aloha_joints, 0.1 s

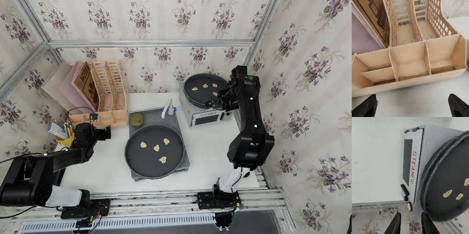R joints -12 100 108 -77 -9 -114, 376 -347 251, 38 10 -92, 89 24 39, 24. L joints -3 83 27 29 -3 5, 385 292 106, 89 1 -45, -4 -99 -10, 88. Camera -151 -71 844, 62 -6 -78, -7 -100 2
[-0.059, 1.440, 0.465, 0.500, -0.049, 0.082, 1.00, -0.206, 1.741, 1.878, -1.352, -0.151, -1.990, 0.27]

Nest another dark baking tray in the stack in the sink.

[-0.059, 1.440, 0.465, 0.500, -0.049, 0.082, 1.00, -0.236, 1.823, 1.982, -1.382, -0.189, -2.033, 0.28]
